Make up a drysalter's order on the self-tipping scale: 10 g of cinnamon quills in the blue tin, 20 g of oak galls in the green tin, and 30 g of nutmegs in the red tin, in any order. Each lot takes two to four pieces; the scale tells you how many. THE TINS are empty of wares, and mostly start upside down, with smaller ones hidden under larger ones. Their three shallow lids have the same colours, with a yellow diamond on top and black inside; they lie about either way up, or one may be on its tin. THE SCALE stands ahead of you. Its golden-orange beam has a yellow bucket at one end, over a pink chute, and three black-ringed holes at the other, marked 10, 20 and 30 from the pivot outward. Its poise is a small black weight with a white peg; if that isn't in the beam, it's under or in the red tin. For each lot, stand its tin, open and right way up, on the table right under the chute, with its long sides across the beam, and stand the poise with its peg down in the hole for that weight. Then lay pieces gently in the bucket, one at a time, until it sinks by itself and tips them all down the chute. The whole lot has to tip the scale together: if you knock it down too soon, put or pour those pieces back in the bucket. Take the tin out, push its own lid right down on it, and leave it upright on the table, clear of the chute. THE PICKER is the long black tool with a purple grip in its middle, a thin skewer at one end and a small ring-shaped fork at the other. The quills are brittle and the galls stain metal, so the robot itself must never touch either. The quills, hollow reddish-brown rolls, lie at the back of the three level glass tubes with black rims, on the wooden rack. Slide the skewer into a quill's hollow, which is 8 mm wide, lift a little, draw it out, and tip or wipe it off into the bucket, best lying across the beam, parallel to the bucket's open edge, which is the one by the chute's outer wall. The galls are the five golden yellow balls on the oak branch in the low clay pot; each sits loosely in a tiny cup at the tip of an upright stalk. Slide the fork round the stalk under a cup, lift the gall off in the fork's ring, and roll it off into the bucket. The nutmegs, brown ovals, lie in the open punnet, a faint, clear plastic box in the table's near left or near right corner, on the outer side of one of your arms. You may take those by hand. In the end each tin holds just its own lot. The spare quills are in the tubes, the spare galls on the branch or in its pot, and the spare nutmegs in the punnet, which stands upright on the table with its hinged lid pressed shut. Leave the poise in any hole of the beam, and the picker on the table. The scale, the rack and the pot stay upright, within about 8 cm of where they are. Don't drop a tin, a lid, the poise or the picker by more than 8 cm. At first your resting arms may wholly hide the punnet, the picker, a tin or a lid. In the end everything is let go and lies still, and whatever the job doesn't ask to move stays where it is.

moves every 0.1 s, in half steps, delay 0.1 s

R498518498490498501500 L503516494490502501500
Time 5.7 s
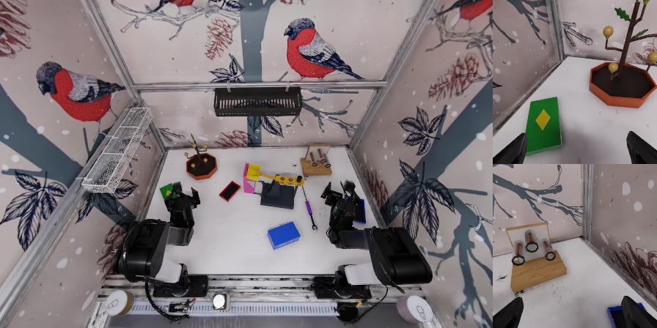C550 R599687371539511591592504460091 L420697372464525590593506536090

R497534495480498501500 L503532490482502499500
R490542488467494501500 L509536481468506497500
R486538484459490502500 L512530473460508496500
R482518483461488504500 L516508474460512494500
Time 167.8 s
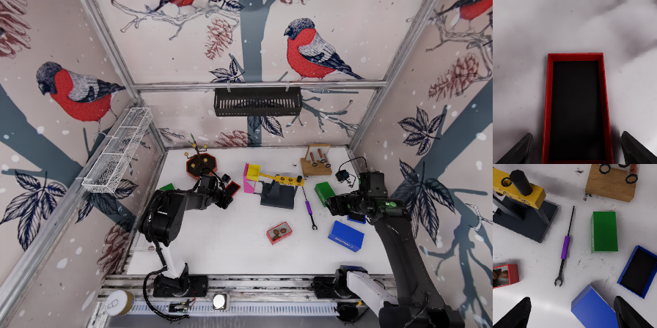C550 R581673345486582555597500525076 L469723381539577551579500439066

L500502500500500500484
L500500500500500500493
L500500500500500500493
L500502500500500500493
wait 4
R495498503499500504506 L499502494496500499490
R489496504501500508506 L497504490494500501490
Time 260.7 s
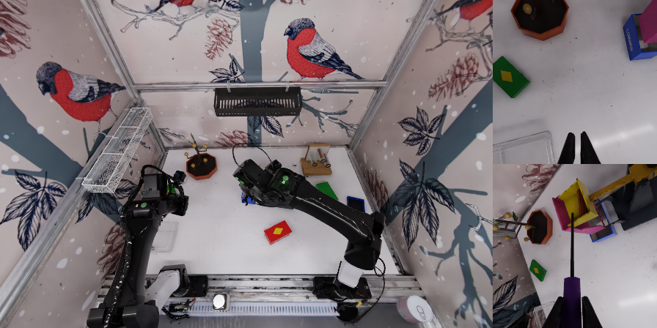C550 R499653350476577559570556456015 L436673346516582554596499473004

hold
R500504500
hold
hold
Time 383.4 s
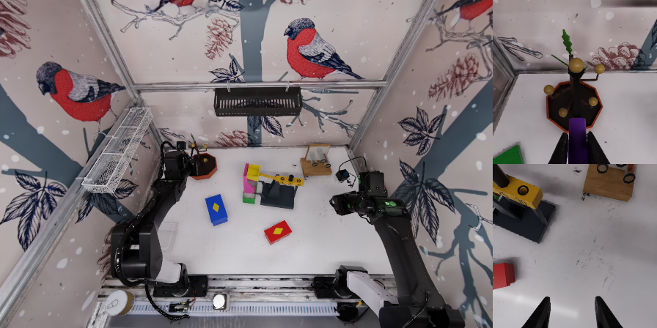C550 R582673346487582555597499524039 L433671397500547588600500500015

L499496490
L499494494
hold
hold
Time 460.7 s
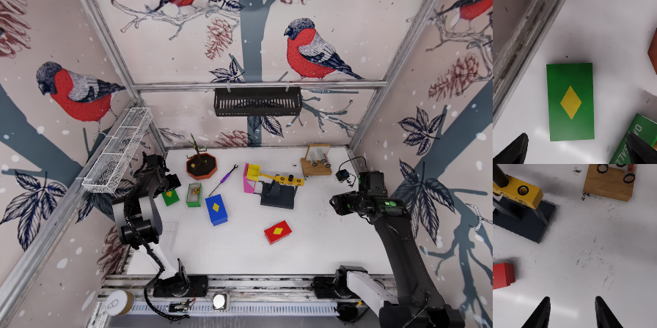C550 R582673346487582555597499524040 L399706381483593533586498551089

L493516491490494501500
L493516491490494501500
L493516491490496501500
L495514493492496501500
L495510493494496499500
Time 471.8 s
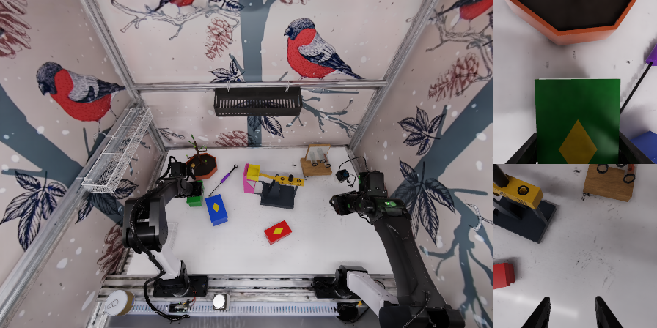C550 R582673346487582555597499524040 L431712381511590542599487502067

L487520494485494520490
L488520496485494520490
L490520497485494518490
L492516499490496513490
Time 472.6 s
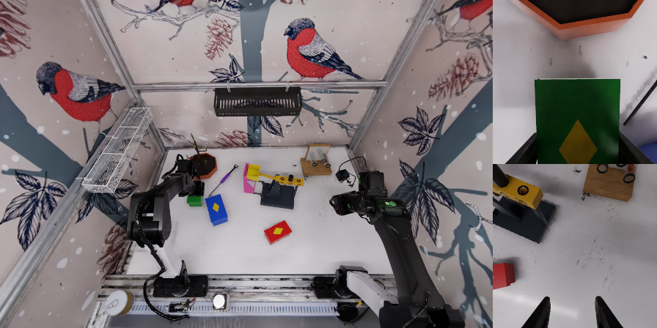C550 R582673346487582555597499524040 L431714381500594535600499502067

L496510501
L496510501
L496510501
L496510501
L496510499
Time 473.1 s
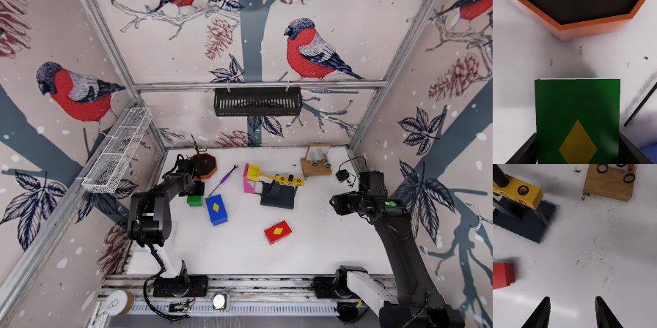C550 R582673346487582555597499524040 L431714382500594535600499503067

L496508499
L496508499
L496508499
L496508497500498500521
L496508497498498500521
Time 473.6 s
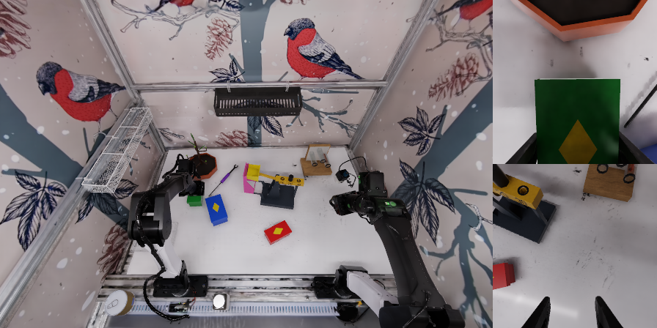C550 R582673346487582555597499524040 L431715382500594535600499503072

L497508492496500499515
L496502485496500501500
L497482479494500501500
L498466471490500501500
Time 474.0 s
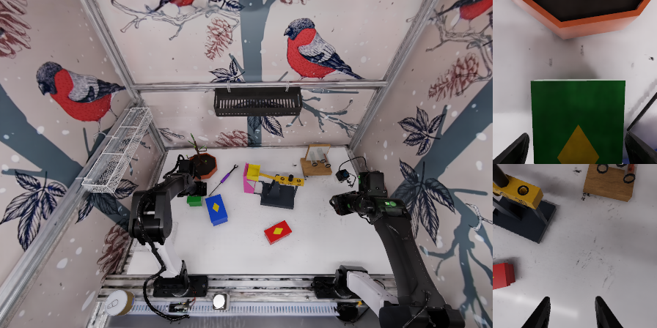C550 R582673346487582555597499524040 L431716382500594533600499504087

L497434465490500501500
L497402467
L494378457
L495374441
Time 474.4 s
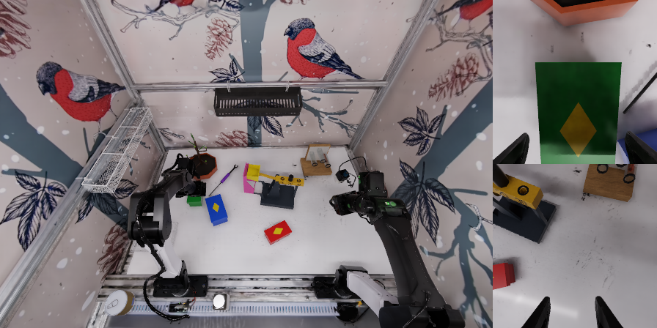C550 R582673346487582555597499524040 L431708378500596529600499504087

L494386430502500500500
L494398428502500500500
L495418449504500501500
L494434469508500501500
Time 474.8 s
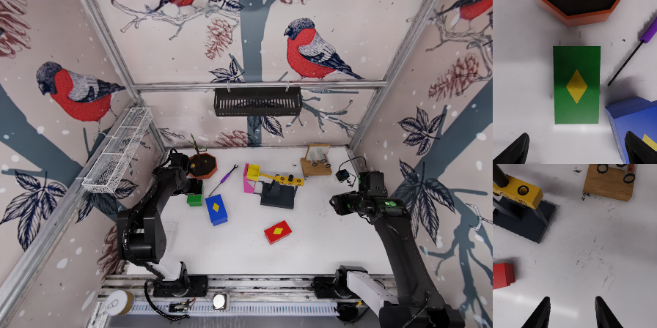C550 R582673346487582555597499524040 L431694370500595532600499504087

L494454485508500501500
L494468489
L495472491
L495472491
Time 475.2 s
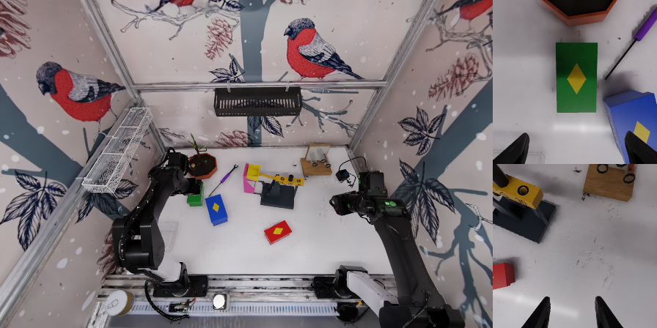C550 R582673346487582555597499524040 L431692369499595532600499504087

L495472493
L495472493
L495474493
L494482497
L498492500
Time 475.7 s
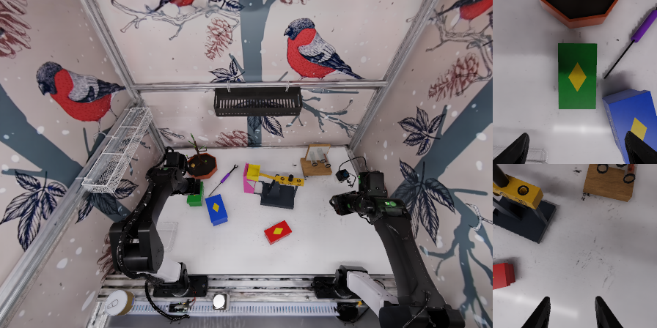C550 R582673346487582555597499524040 L431688368499594535600499504087

hold
hold
hold
hold
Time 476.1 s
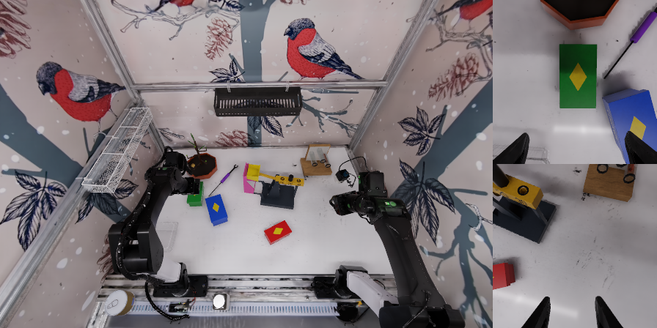C550 R582673346487582555597499524040 L431688368499594535600499504087

hold
hold
hold
hold
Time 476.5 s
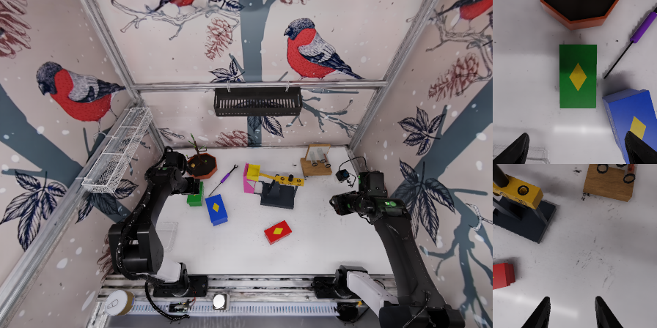C550 R582673346487582555597499524040 L431688368499594535600499504087

hold
hold
hold
hold
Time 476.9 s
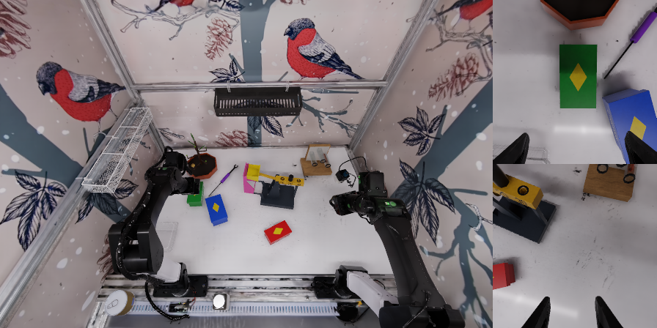C550 R582673346487582555597499524040 L431688368499594535600499504087

hold
hold
hold
hold
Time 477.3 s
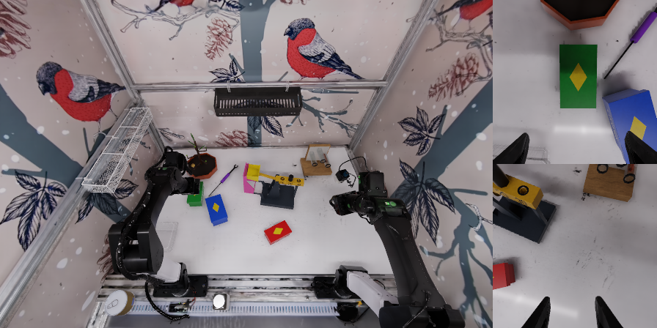C550 R582673346487582555597499524040 L431688368499594535600500504087

done
